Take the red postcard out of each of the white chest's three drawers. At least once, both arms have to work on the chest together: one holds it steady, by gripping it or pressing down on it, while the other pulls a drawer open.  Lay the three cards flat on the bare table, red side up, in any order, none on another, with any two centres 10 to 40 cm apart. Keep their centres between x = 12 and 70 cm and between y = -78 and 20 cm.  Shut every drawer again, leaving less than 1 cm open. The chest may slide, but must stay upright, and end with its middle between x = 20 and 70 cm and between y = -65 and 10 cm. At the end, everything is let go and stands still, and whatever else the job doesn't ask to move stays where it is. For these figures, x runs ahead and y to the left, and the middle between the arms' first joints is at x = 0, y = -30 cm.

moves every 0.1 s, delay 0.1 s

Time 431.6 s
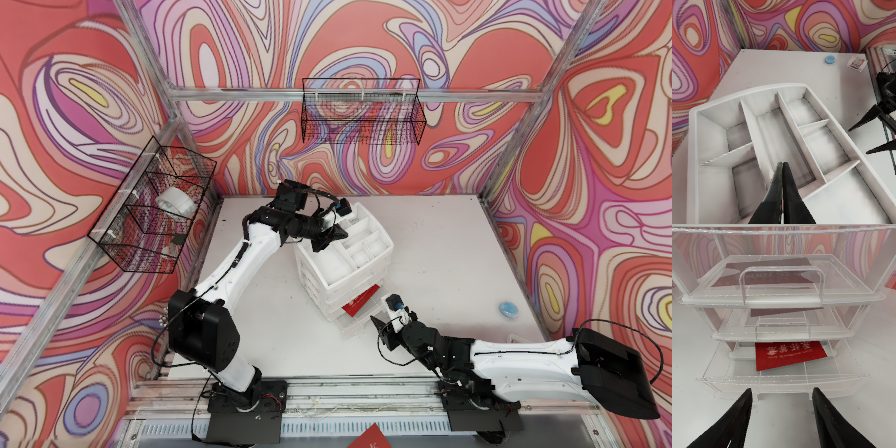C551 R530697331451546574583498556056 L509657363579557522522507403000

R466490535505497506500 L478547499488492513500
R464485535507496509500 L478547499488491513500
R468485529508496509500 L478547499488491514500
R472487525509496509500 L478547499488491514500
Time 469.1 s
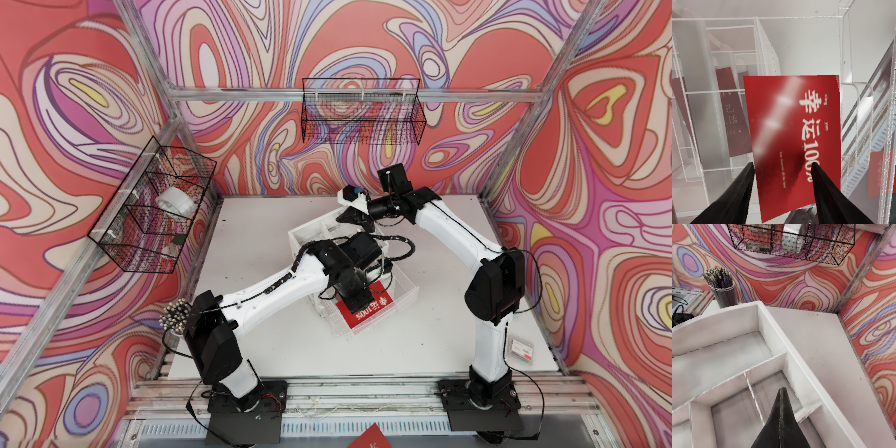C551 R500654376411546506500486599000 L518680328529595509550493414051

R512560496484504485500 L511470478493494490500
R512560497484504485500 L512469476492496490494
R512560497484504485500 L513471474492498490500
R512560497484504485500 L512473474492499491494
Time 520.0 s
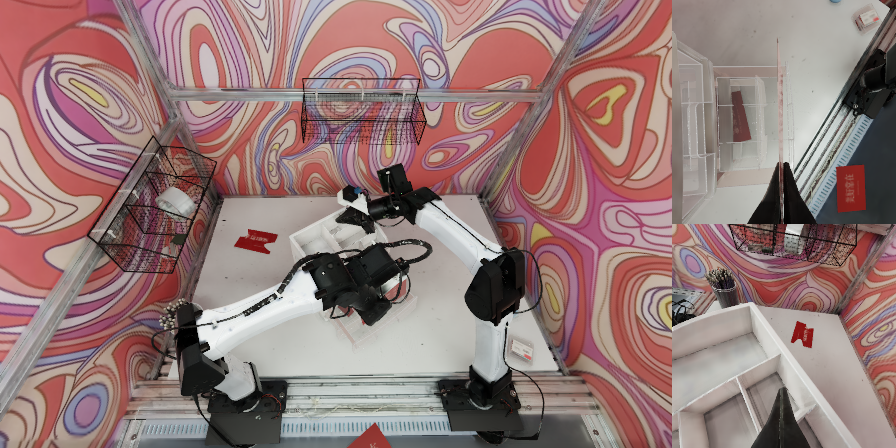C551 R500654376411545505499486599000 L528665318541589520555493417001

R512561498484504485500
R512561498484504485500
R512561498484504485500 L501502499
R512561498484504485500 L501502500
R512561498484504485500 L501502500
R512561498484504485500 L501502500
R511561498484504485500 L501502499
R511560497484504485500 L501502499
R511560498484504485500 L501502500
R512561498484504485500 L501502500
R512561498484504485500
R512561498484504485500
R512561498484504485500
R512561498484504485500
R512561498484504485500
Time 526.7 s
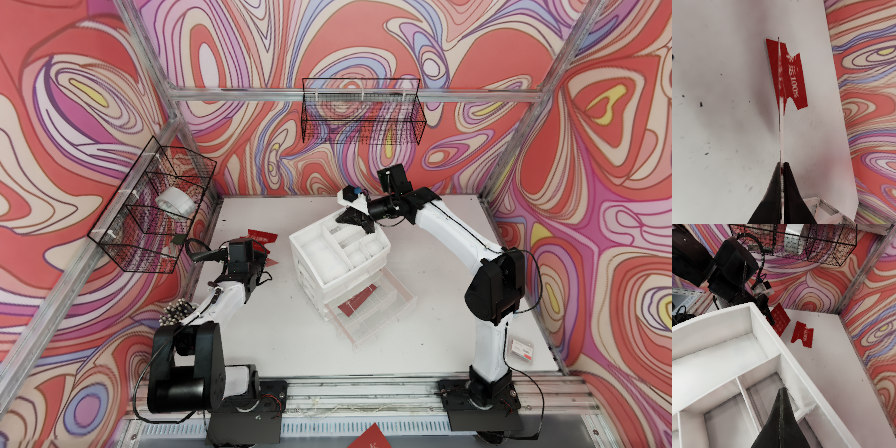C551 R500654376411545505499486599000 L438697374494569572531432567001

R512560498484504485500 L486511513506493496500
R511560498484504485500 L498514510505498499500
R512560498484504485500 L502523508502500500500
R511560498484504485500 L504530504500500500500
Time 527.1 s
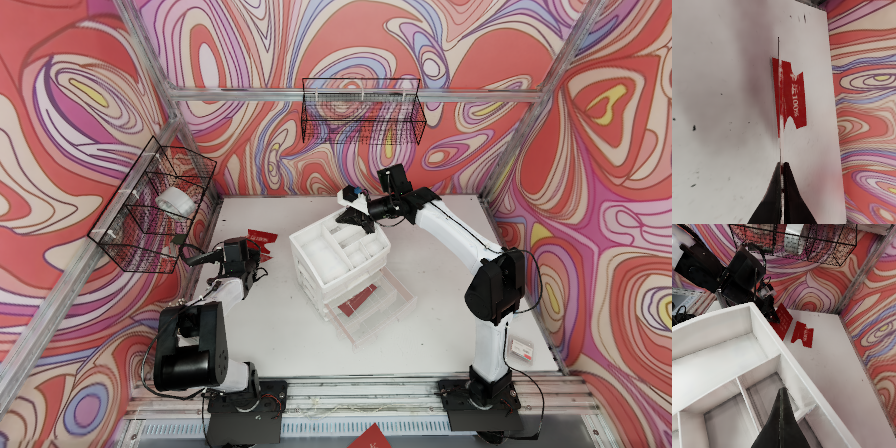C551 R500654376411545505499486599000 L433701379491566574523429567001

R512560498484504485500 L504521502500501500514
R511560498484504485500 L505509501501501500506
R512560498485504485500 L502503497503501500513
R512560498485504485500 L500505492504502500508
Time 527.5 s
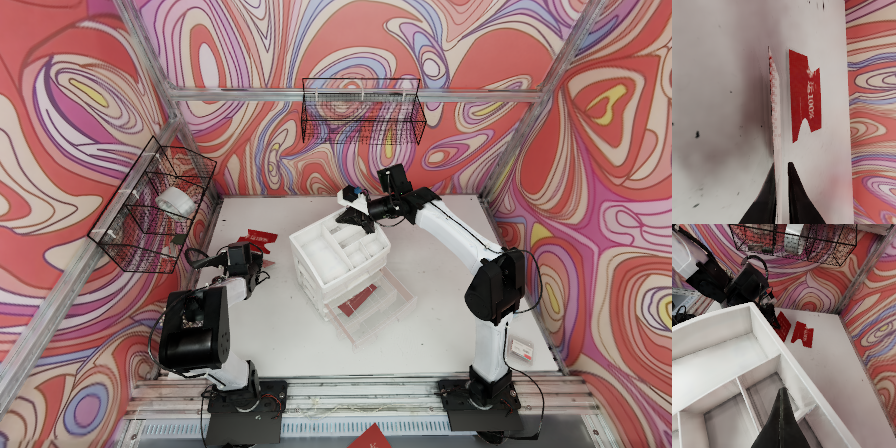C551 R500654376411545505499486599000 L433708379491568572523431568009

R512560499484504485500 L498511484503502500515
R512561498484504485500 L497513480502502501509
R512560498484504485500 L494510478502502501505
R511560498484504485500 L493506477502502502500
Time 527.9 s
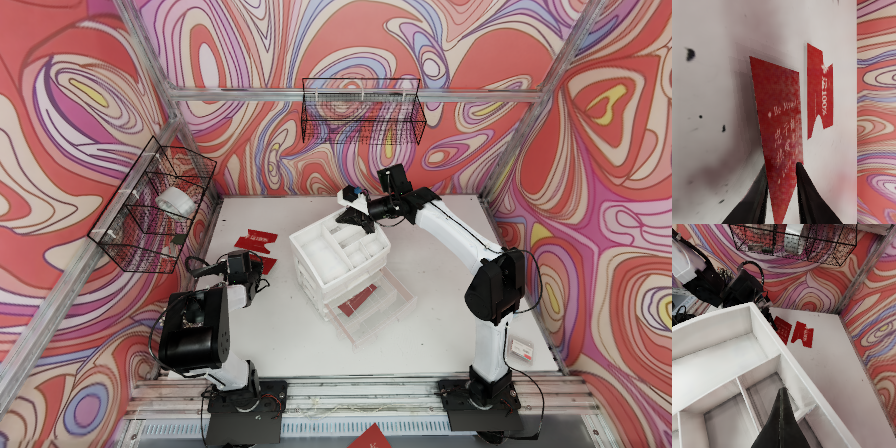C551 R500654376411545505499486599000 L433714374492570571522432569024

R512560498484504485500 L494504471499503501500
R512560498484504485500 L495504467497503500500
R512560498484504485500 L498504472497503500500
R511560498484504485500 L498494478498502501495
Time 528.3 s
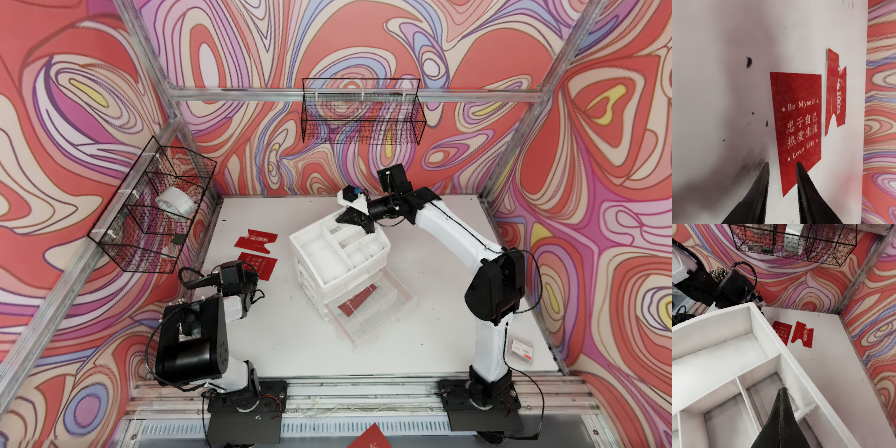C551 R500654376411545505499486599000 L430715366492570570522432570024

R511560498484504485500 L498482483500502501495
R512560498484504485500 L495469486503501502492
R512560498485504485500 L493465487504500502495
R512560498485504485500 L496479490
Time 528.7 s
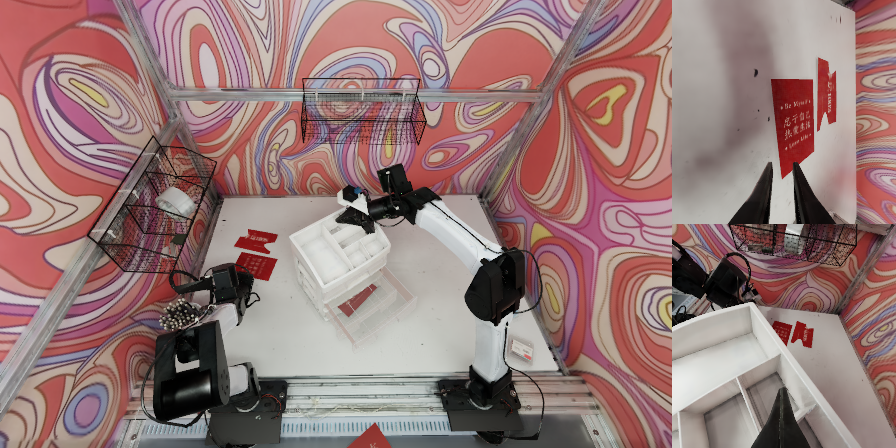C551 R500654376411545505499486599000 L428708362491568573522430568016

R512560498484504485500 L499492493
R512561498484504485500 L501500496
R512561498484504485500 L501501497
R512560498484504485500 L501498499
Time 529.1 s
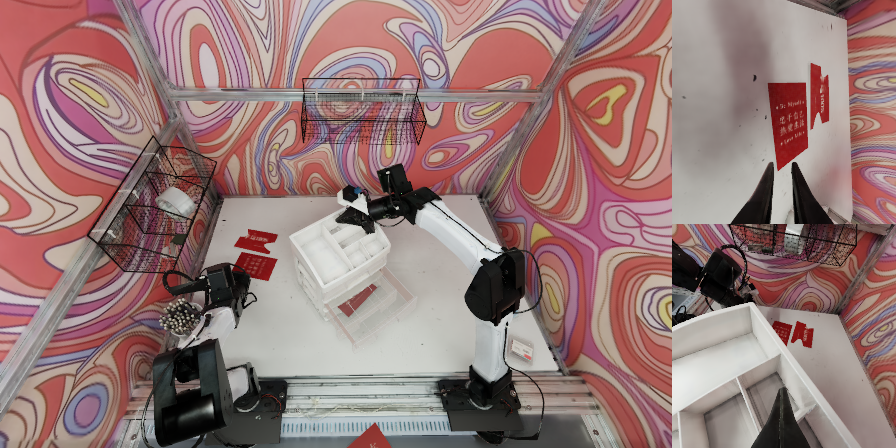C551 R500654376411545505499486599000 L427705360491568573522430568015

R512561498484504485500 L500497500
R511561498484504485500 L500497500
R511560498484504485500 L500496501
R512560498484504485500 L499496501
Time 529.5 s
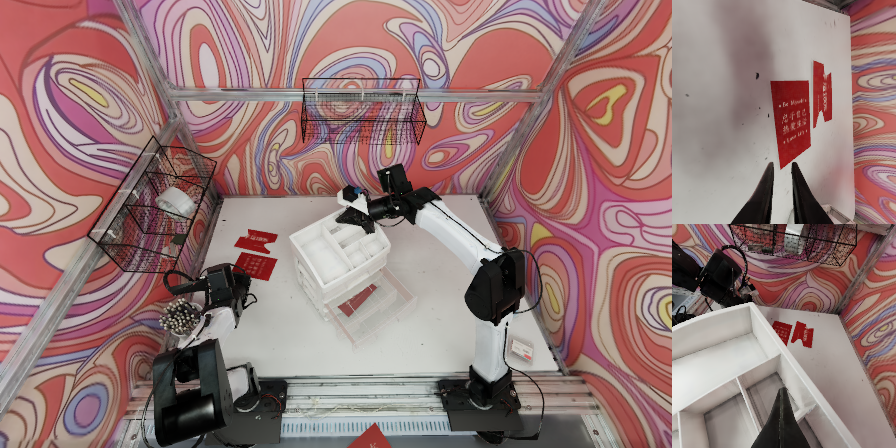C551 R500654376411545505499486599000 L427706360491569572523431569015

R512560498484504485500 L499496501
R512560498484504485500 L499498501
R511560498484504485500
R511561498484504485500
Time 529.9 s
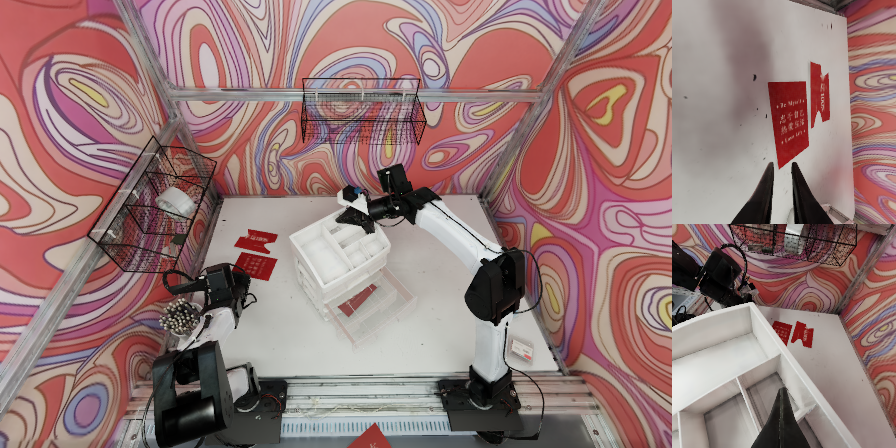C551 R500654376411545505499486599000 L427705360491568573524431568015

R511560498484504485500
R512560498484504485500 L508499495497503502500
R512560498484504485500 L516498491493507505500
R512560498484504485500 L522497486490509507500
R511560498484504485500 L525499483488510508500
R511560498484504485500 L530496478487513511494
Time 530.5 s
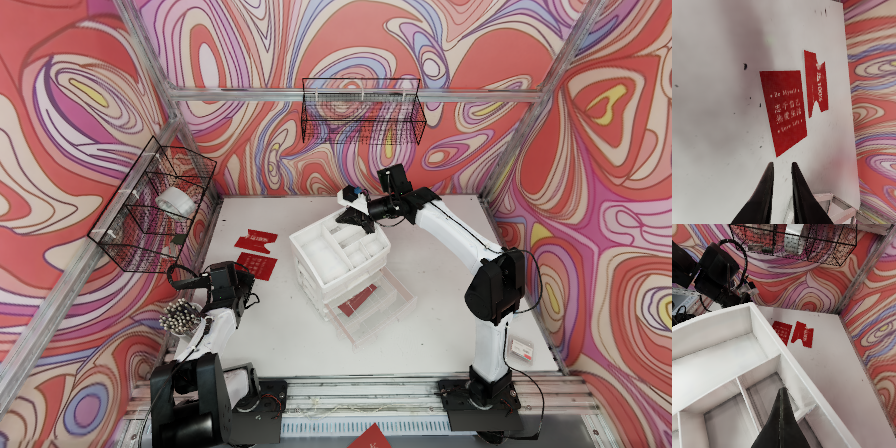C551 R500654376411545505499486599000 L432702359494570571531433568015

R512560498484504485500 L536491475488516513494
R512560498484504485500 L539485473490519515500
R512560498484504485500 L537483472491519516500
R511560498484504485500 L531487470490518517500
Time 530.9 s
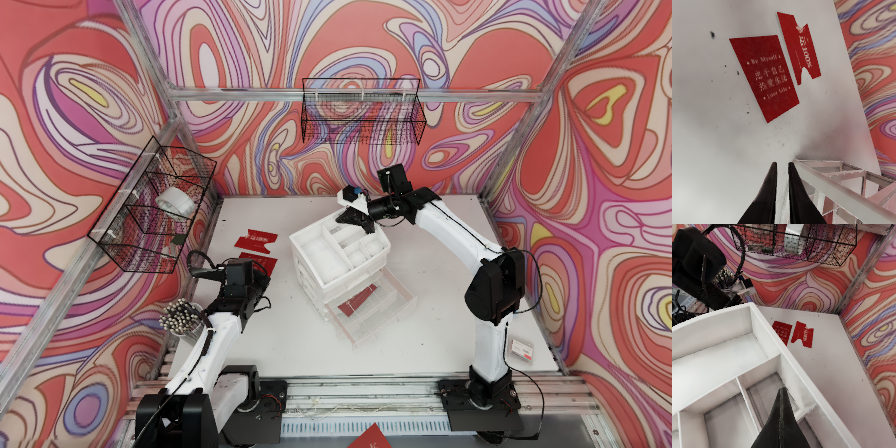C551 R500654376411545505499486599000 L447695354501573569551441562009

R511560498485504485500 L527490469491517517500
R512560498485504485500 L516496474492511514500
R512560499484504485500 L515495474493511514500
R512561498484504485500 L517492474494513515500
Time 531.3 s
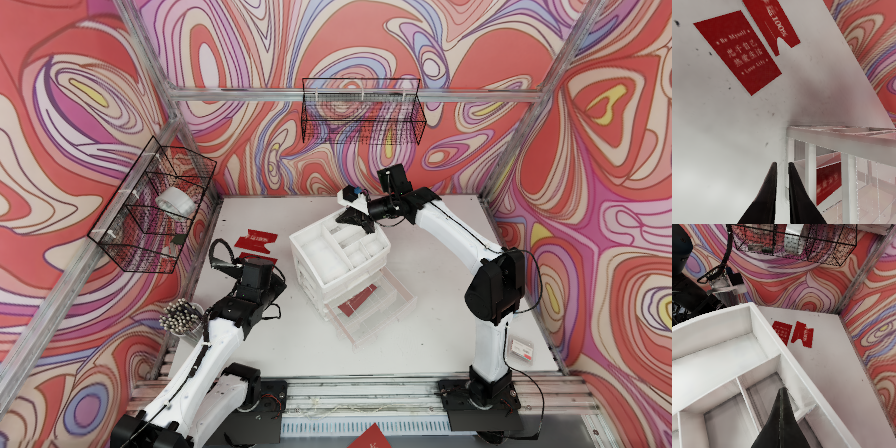C551 R500654376411545505499486599000 L458689347506576565570450551009

R512560498484504485500 L514493479496511513500
R512560498484504485500 L514491478497512513500
R512560498484504485500 L515491476498513515500
R511560498484504485500 L511494481498510513500
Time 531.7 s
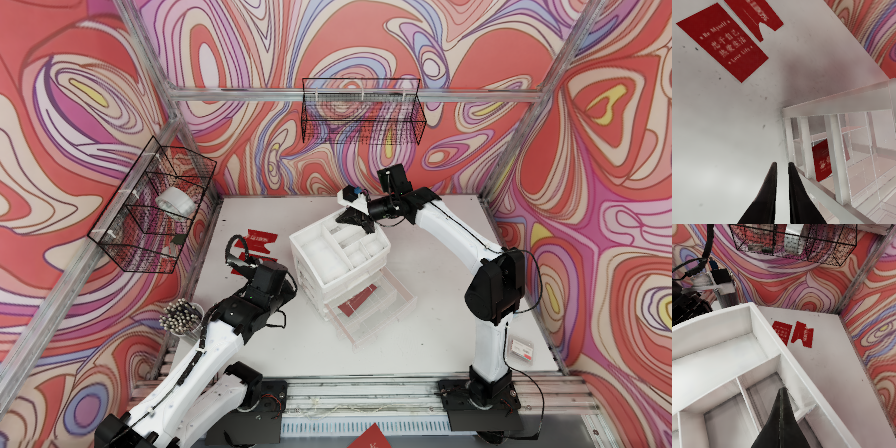C551 R500654376411545505499486599000 L467684340509577563582458540009

R511560498484504485500 L512492480499512513500
R512560498484504485500 L512493479500513515500
R512560498484504485500 L520490476501518516500
R512560498484504485500 L522490476502519517500
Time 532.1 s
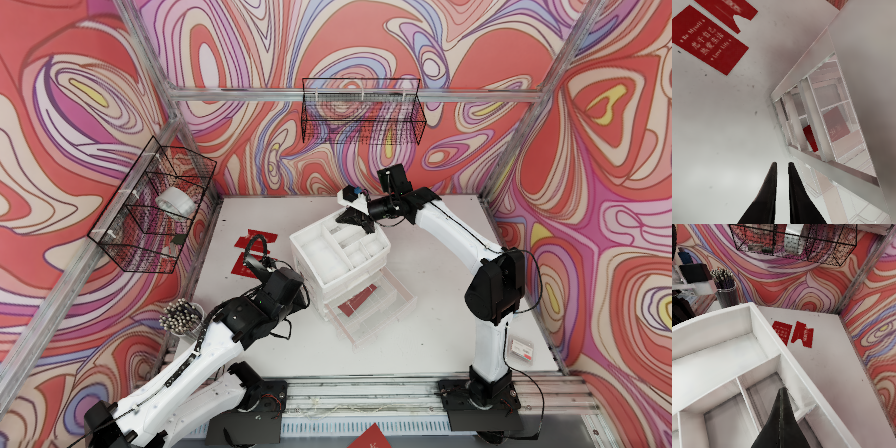C551 R500654376411545505499486599000 L475680333514578561591466523009

R511560498484504485500 L520493478503518518500
R511560498485504485500 L520495479504518519500
R512560498485504485500 L521498480505518519500
R512560499484504485500 L521498481506518518500
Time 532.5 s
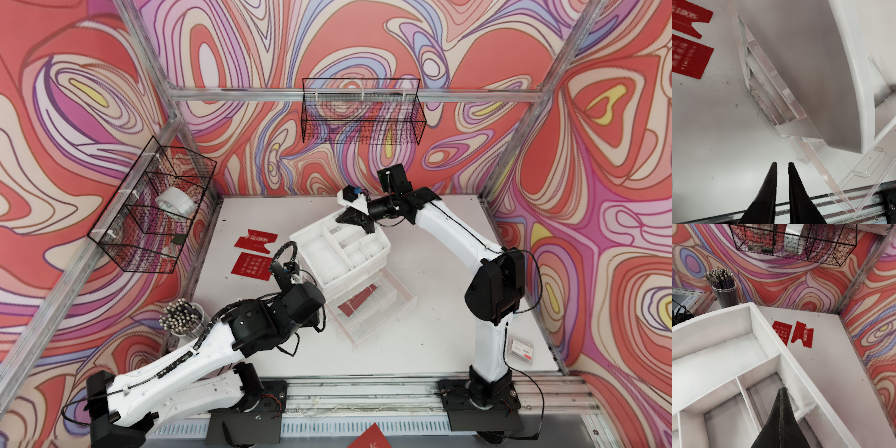C551 R500654376411545505499486599000 L486676324520578559597476497009

R512561498484504485500 L523498482508518518500
R512560498484504485500 L525498482509519517500
R512560498484504485500 L528498483510519516500
R512560498484504485500 L529499483510519516500
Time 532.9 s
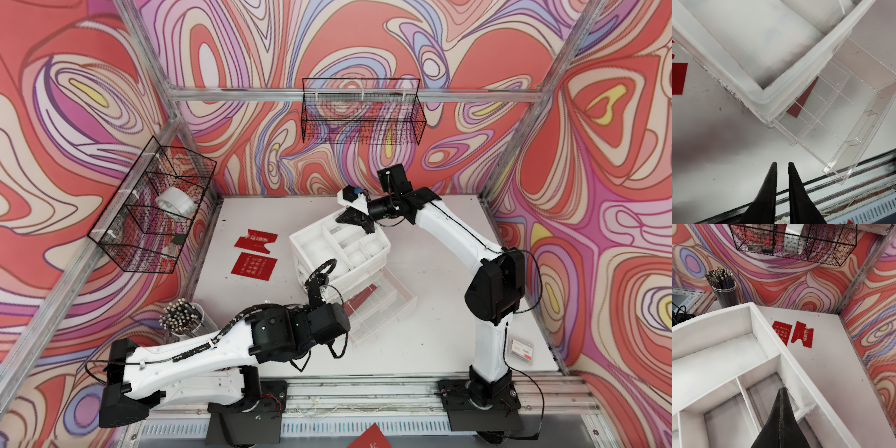C551 R500654376411545505499486599000 L497676316524578558596491473009

R511560498484504485500 L518499491509513512500
R511560498484504485500 L519500490510513512500
R512560498484504485500 L523500488511514511500
R512560498484504485500 L522500490510512510500
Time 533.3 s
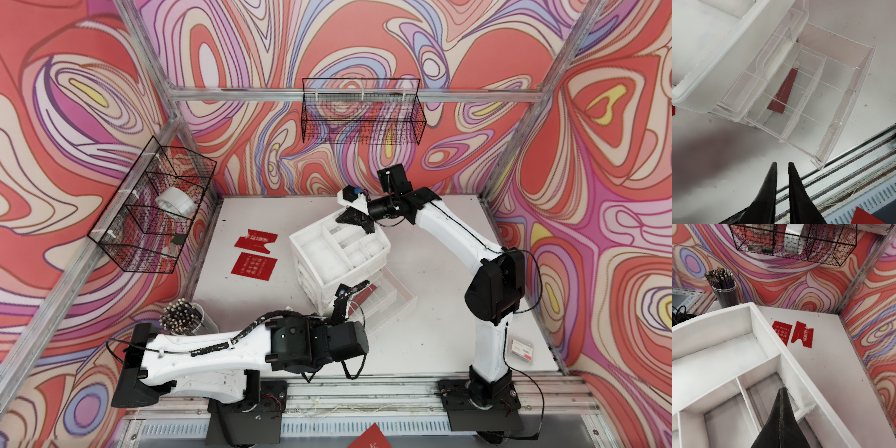C551 R500654376411545505499486599000 L506676310526577558590503455009

R512560498484504485500 L525503488510514510500
R511560498484504485500 L528503487511515510500
R511560498484504485500 L524502490510512508500
R511560498485504485500 L529506487511514509500
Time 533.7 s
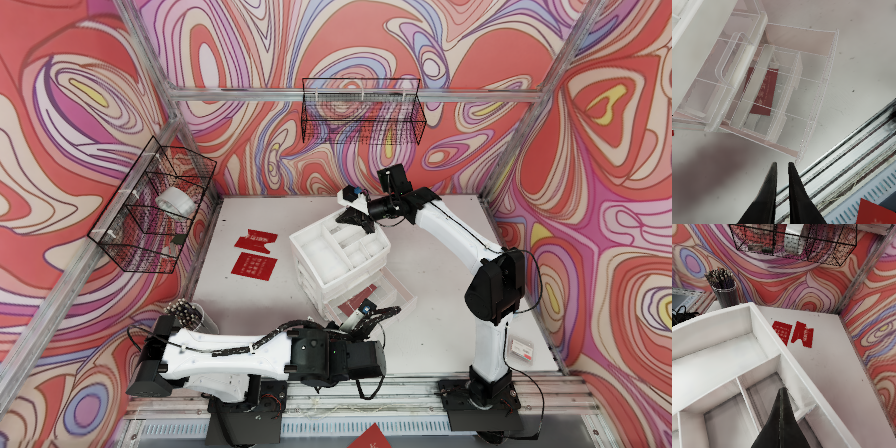C551 R500654376411545505499486599000 L514677304529577557580514441009

R512560499485504485500 L530509488513515510500
R512560499484504485500 L524507492512512508500
R512561498484504485500 L523514492512513510500
R512560498484504485500 L522517495514513512500
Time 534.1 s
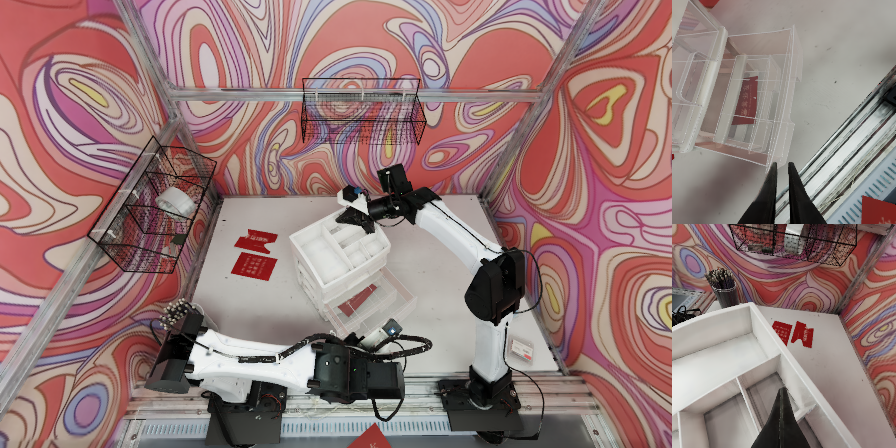C551 R500654376411545505499486599000 L522680299532575558568525431009

R512560498484504485500 L521528499515513517500
R512561498484504485500 L518535501515513520500
R511560498484504485500 L510526515513508515500
R511560498484504485500 L503515526511505508500
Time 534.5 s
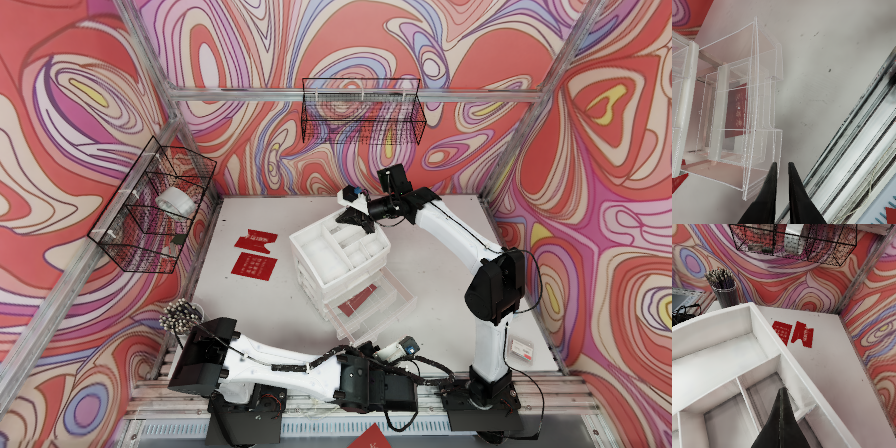C551 R500654376411545505499486599000 L528689298528574561553541426009

R512560498484504485500 L493507536511503506500
R512560498484504485500 L483507544513501507500
R512560498484504485500 L476503543514501507500
R511560498484504485500 L475498541514502507500
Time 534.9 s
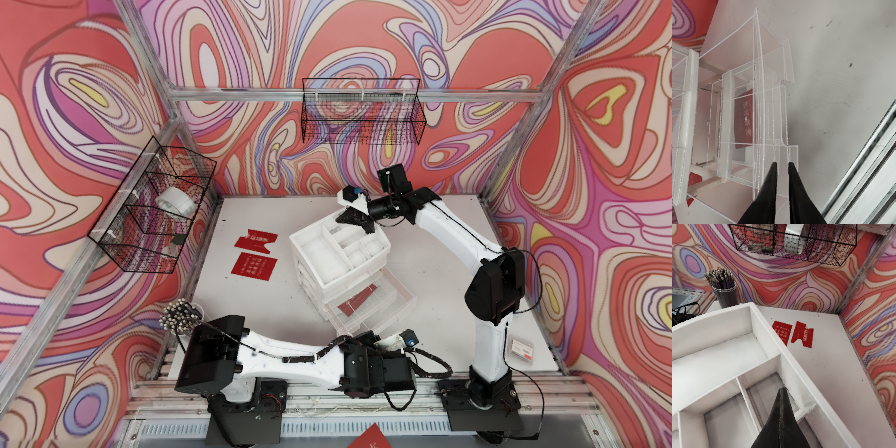C551 R500654376411545505499486599000 L527693308525572565547550427009

R511560498484504485500 L478497534513501506500
R512560498484504485500 L477497535513500506500
R512560499484504485500 L475499536513500507500
R512560498485504485500 L476500531511500507500
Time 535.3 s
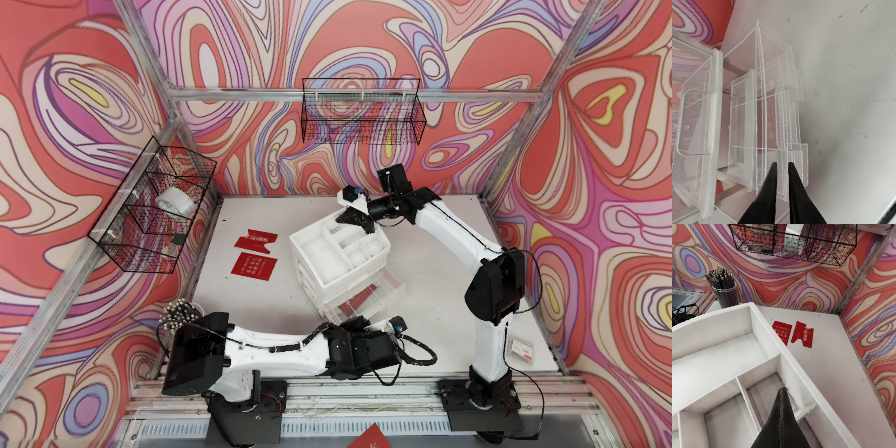C551 R500654376411545505499486599000 L521693319523567571544558431009

R511560498485504485500 L476501529510499506500
R511560498485504485500 L478501525509500505500
R512560498484504485500 L478503524507499505500
R512561498484504485500 L484502517506499504500
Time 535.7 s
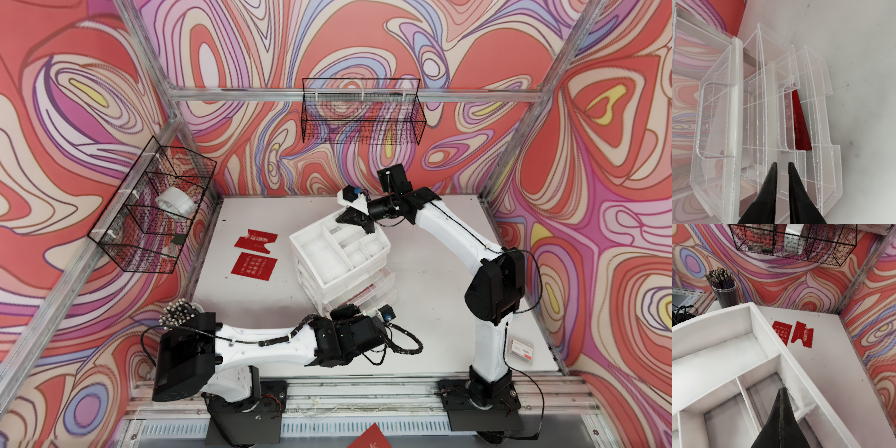C551 R500654376411545505499486599000 L514693328521563575541564435009

R512561498484504485500 L487503512504499503500
R512560498484504485500 L488505509
R512561498484504485500 L486506510501498501500
R512560498484504485500 L487506509
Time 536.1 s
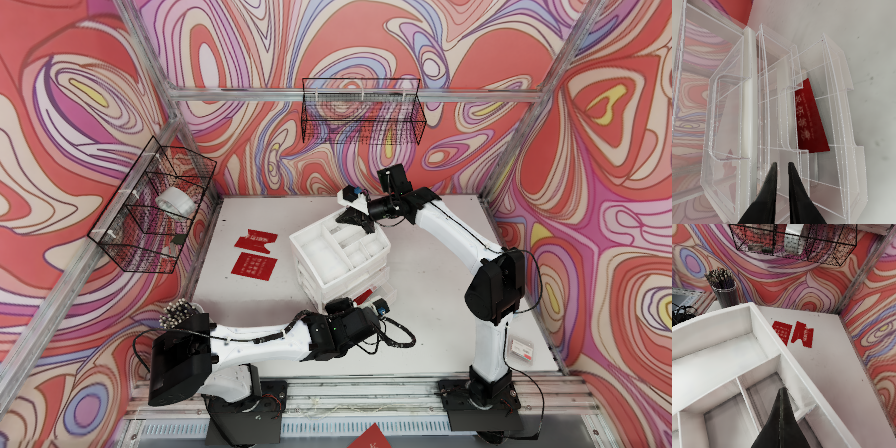C551 R500654376411545505499486599000 L511692332519561577540567437009

R512560498484504485500 L490506506
R512560498484504485500 L490507504
R512560498484504485500 L489507504500498501500
R511560498484504485500 L488507505
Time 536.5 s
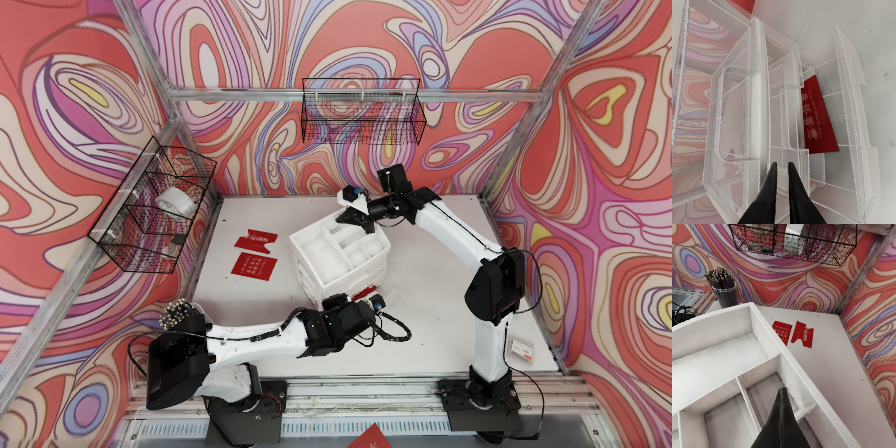C551 R500654376411545505499486599000 L509692335518561577540567438009

R511560498484504485500 L489507504
R511560498484504485500 L491508502
R512560498484504485500 L491507501
R512560498484504485500 L491507501501497501500
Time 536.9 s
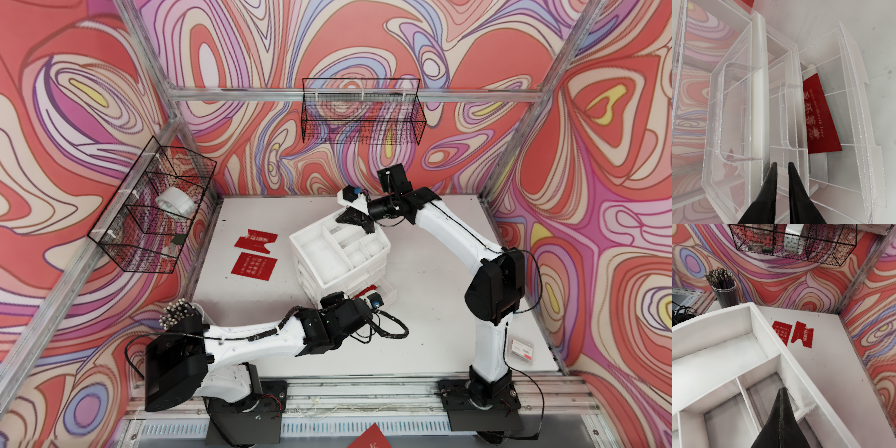C551 R500654376411545505499486599000 L508692335519561577540566437009

R512560498484504485500 L491506501501497501500
R512560498484504485500 L491506501501497501500
R512560498485504485500 L492505501501497501500
R511560498485504485500 L495502502501497500500
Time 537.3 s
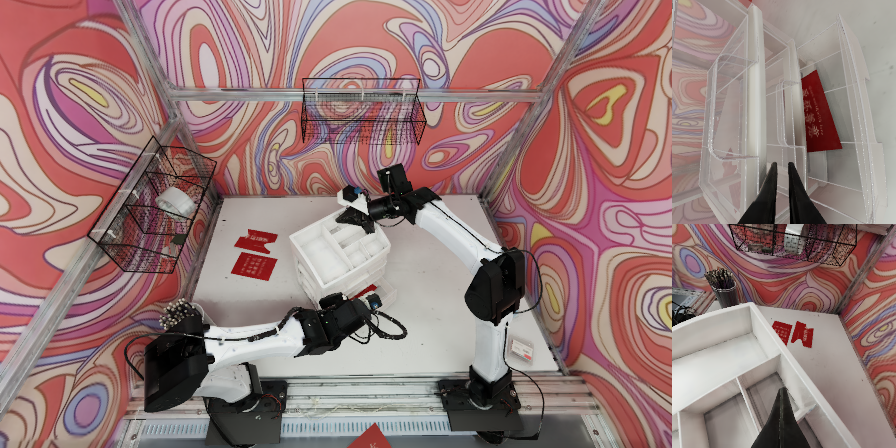C551 R500654376411545505499486599000 L507694335518562576540566437009

R511560498484504485500 L497500502
R512561498484504485500 L497499502
R512560498484504485500 L497499502
R512560498484504485500 L497500502
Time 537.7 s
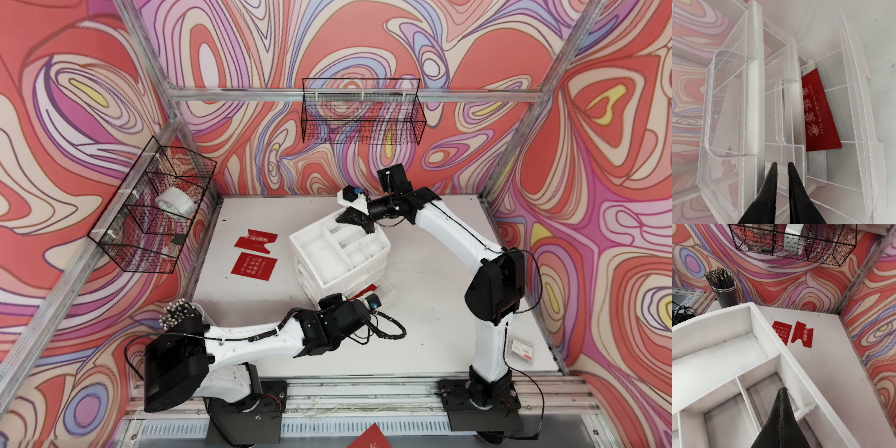C551 R500654376411545505499486599000 L507694335518562577541566437009

R512561498484504485500 L497500502
R512561498484504485500 L497500502
R511560497484504485500 L498500501
R511560497484504485500
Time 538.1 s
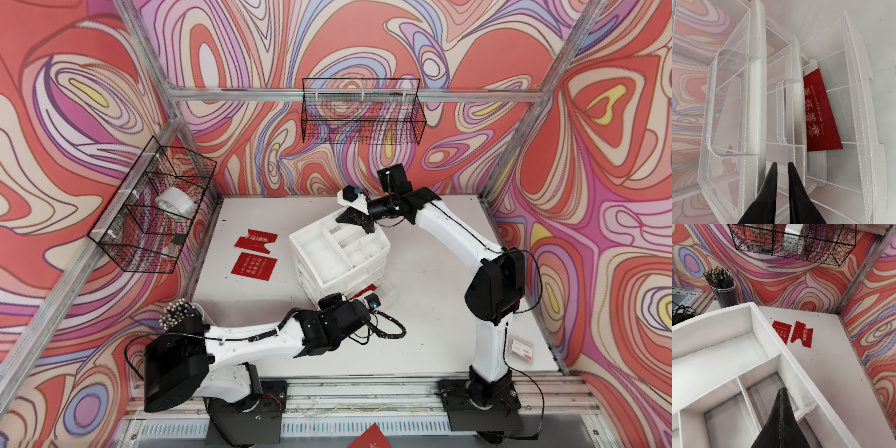C551 R500654376411545506499486599000 L507694336517561577542566438009

R512560497484504485500
R512560498484504485500
R512561497484504485500 L499501499
R512560497484504485500 L499503498498499499500
R512560497484504485500 L504510492492498497500
R512561497483504485500 L509518487486498496500
R512561497483504485500 L510519486484497500500
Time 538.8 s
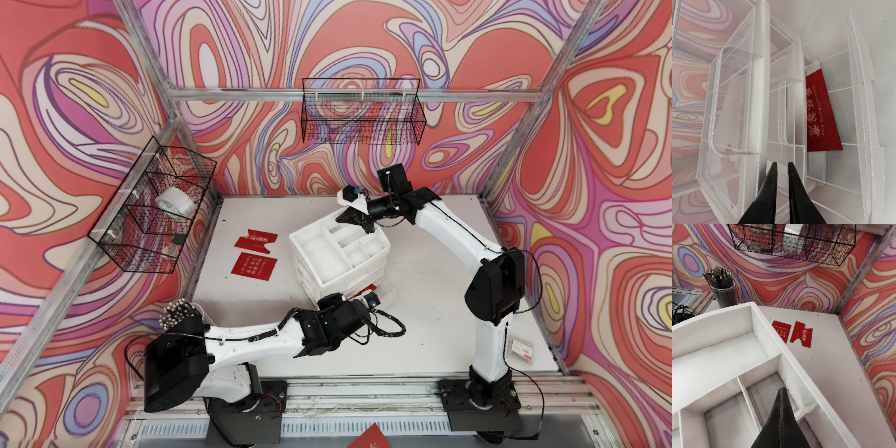C551 R500654376411545506499486599000 L506694336516562577545565439009

R512560497483504485500 L511517486483497503500
R512560497484504485500 L512512487484496504500
R512560497484504485500 L511511486484496505500
R512560497484504485500 L518511487481495506500
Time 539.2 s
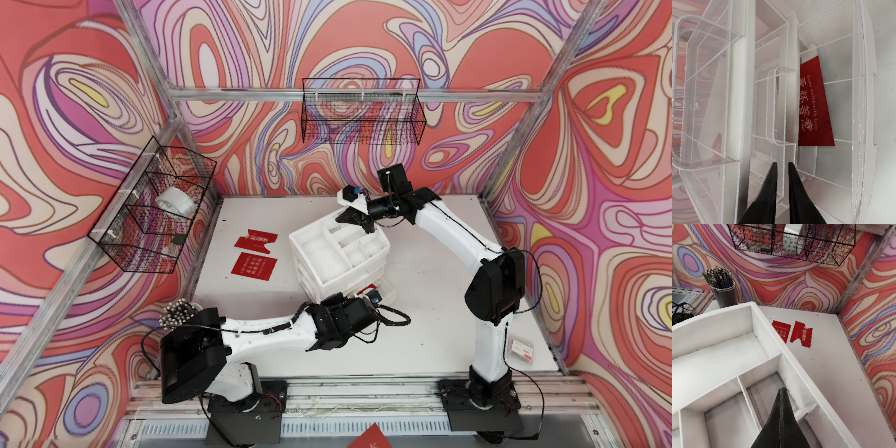C551 R500654376411545506499486599000 L507697335507569572548561437009

R512560497484504485500 L524510487479494507500
R512560497484504485500 L530513490481496504500
R512560497484504485500 L528517491484497501500
R512560497484504485500 L517528489487499500500
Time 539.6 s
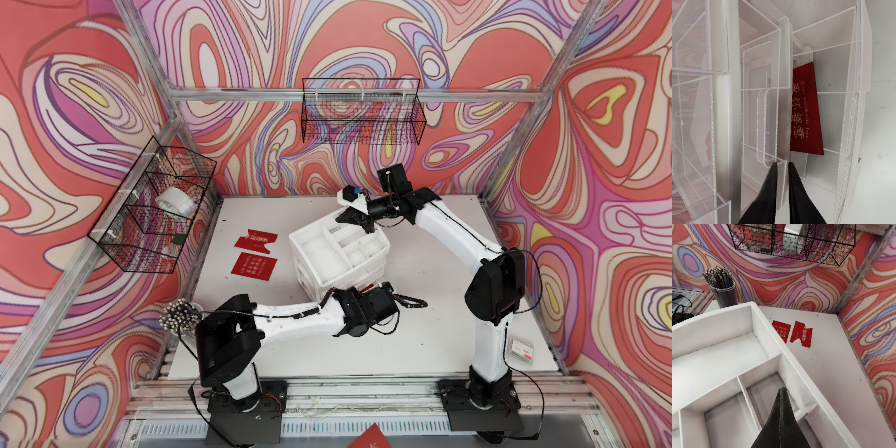C551 R500654376411545506499486599000 L514698337497576564550557435009

R512560497484504485500 L512533490490501498500
R512560497483504485500 L513531481492501498500
R512560497483504485500 L515528471492500499500
R512560497484504485500 L523523461492501500500
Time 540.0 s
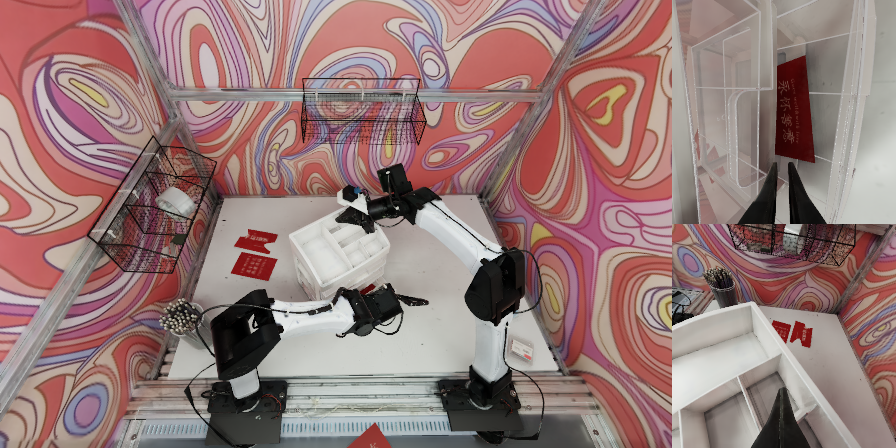C551 R500654376411545506499486599000 L515705336493579561552555435009

R512560497484504485500 L528517453493502500500
R512560498484504485500 L530510453494502500500
R512560497484504485500 L530509454493502499500
R512560497484504485500 L527509459493502500500
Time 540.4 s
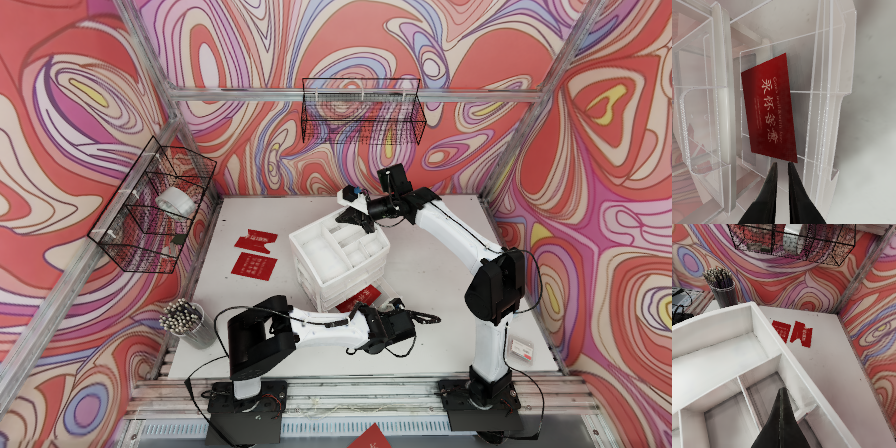C551 R500654376411545506499486599000 L522708327494579561552555434009

R512560497484504485500 L524509462493502501500
R512560497484504485500 L517507472493503502500
R512560497484504485500 L511505479494505503500
R512560497484504485500 L501499495495505504500
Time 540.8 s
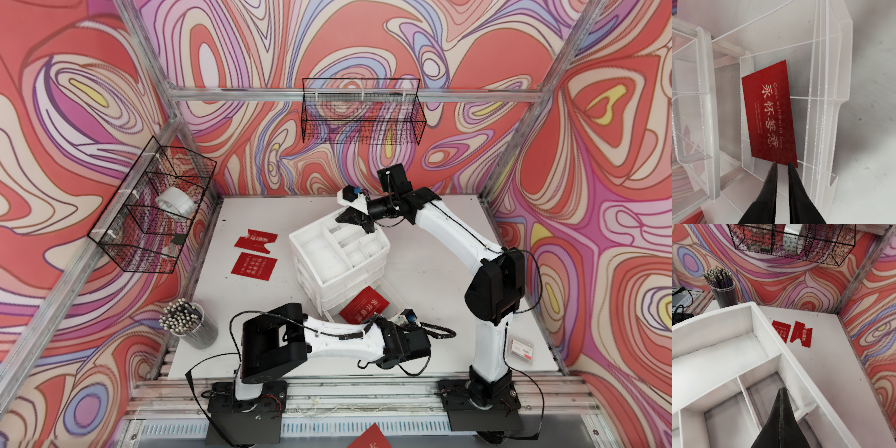C551 R500654376411545506499486599000 L527708320495579561551555434009

R512560497484504485500 L497494505497506505500
R512560497483504485500 L495490510498506506500
R512560497483504485500 L496491507498506504500
R512560497484504485500 L497489505498505503500
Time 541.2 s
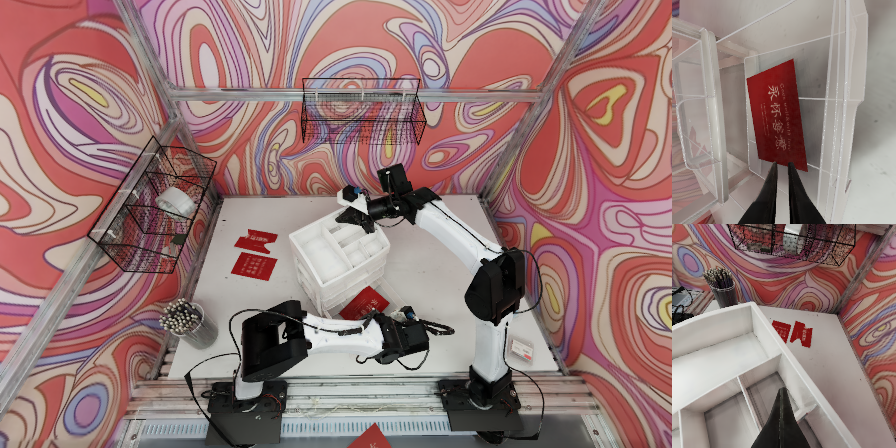C551 R500654376411545506499486599000 L526707324492578562548557434009

R512560497484504485500 L498488502497504501500
R512560498484504485500 L497490503497503501500
R512560497484504485500 L497491503497503501500
R512560497484504485500 L498492500497503501500
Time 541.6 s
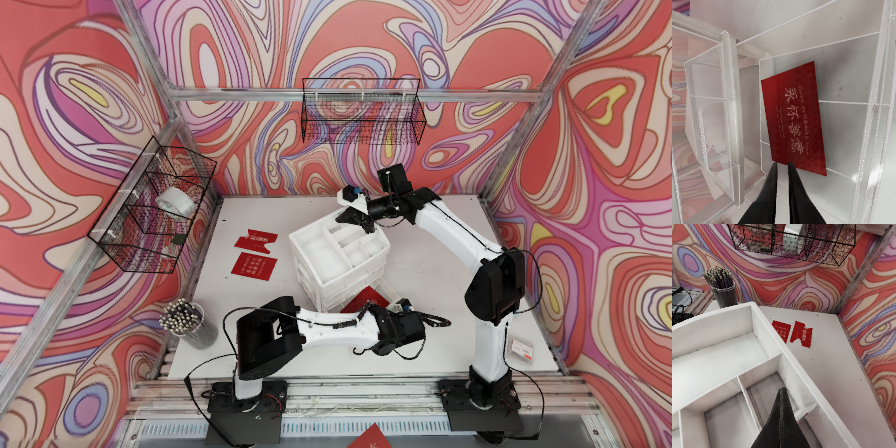C551 R500654376411545506499486599000 L524704328491577563548559435009

R512560497484504485500 L499493498497504501500
R512560497484504485500 L500494498497504500500
R512560497484504485500 L500494498497503500500
R512560497484504485500 L500495498497503500500
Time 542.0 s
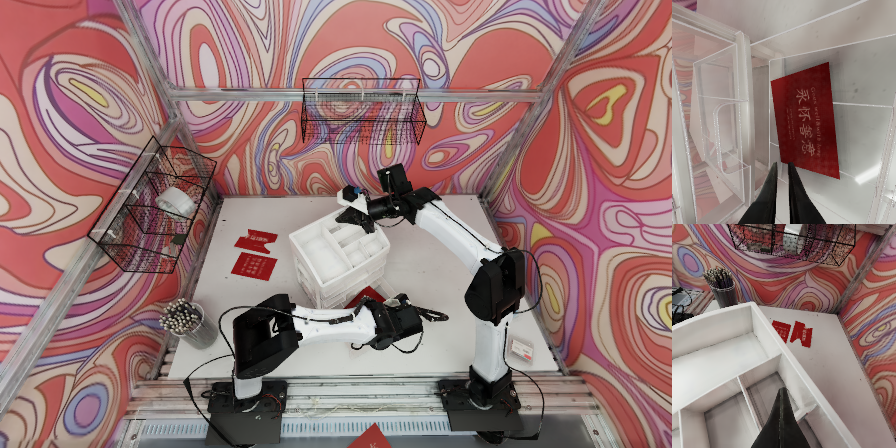C551 R500654376411545506499486599000 L522702331490576564548560436009

R512560497483504485500 L501496496496503500500
R512560497484504485500 L503497493496504500500
R512560497484504485500 L504498492496504500500
R512560497484504485500 L504498491496504500500
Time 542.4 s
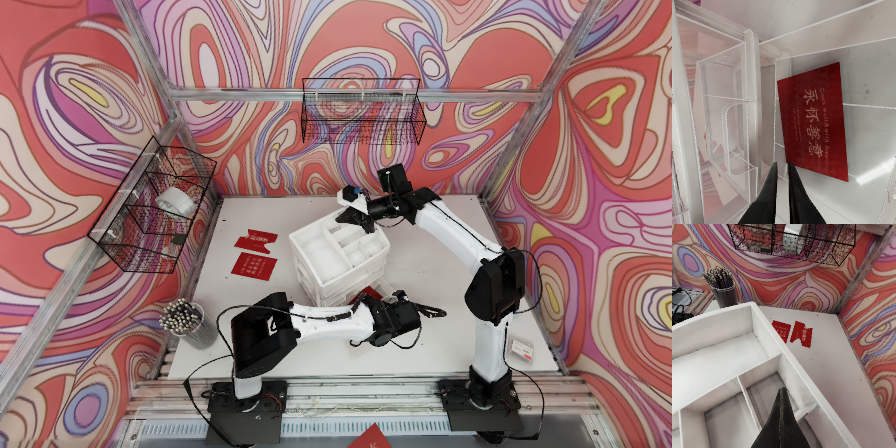C551 R500654376411545506499486599000 L521702332490576564549560437009

R512560497484504485500 L504498491496504500500
R512560497484504485500 L504498491496504500500
R512560497484504485500 L504499491496504499500
R512560497484504485500 L504500492496503499500
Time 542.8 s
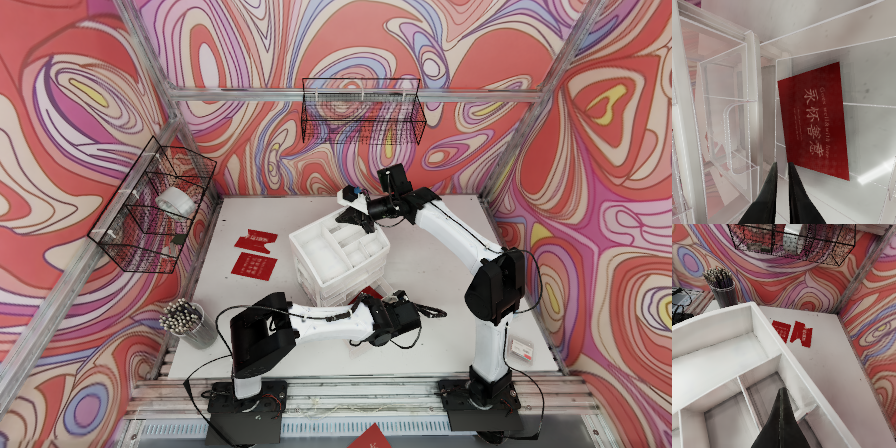C551 R500654376411545506499486599000 L521701332490576564548560436009

R512560497483504485500 L503501494496502499500
R512560497483504485500 L502502495497501500500
R512560497484504485500 L502502496
R512560497484504485500 L502500498
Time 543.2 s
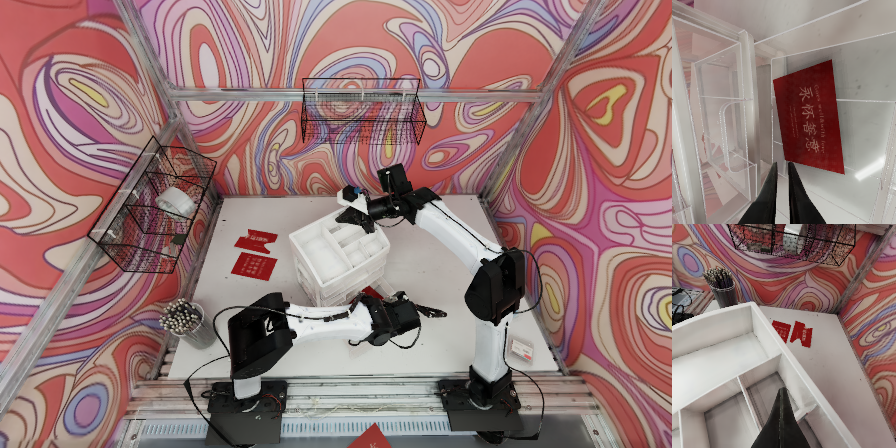C551 R500654376411545506499486599000 L521701331491578562547558433009

R512560498484504485500 L503499499
R512560497484504485500 L502499501
R512560497484504485500 L502499501
R512560497484504485500 L502500501
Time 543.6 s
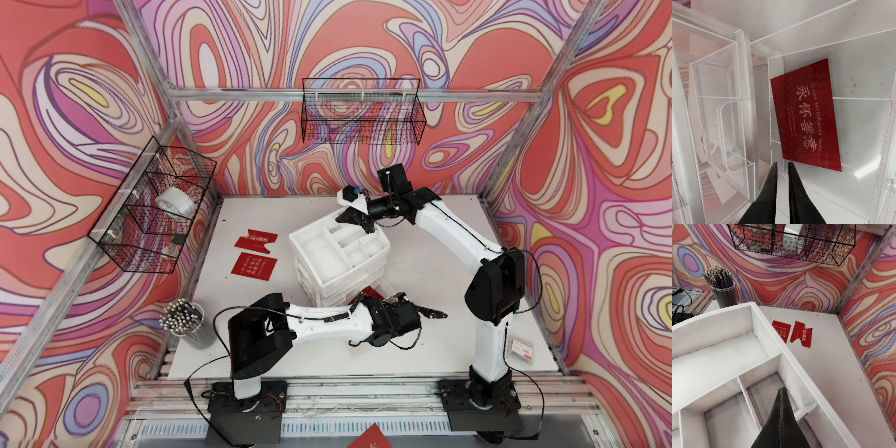C551 R500654376411545506499486599000 L522701330492579561546558433009

R512560497484504485500
R512560497484504485500
R512560497484504485500
R512560497484504485500
